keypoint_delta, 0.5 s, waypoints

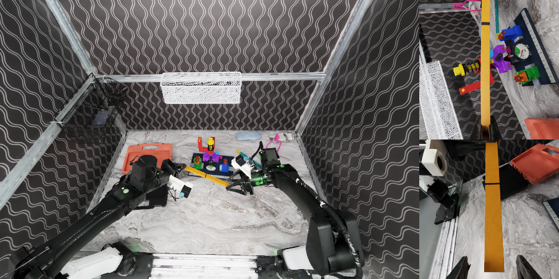R 66 665 342, -93 36 1, 16 37 91, 50. L -124 615 392, 60 44 67, -36 89 -27, 7. Camera 870, -2 75 66, 100 3 0

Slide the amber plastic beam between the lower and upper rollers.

R488503500501505509502498502 L500500500503493502497506498
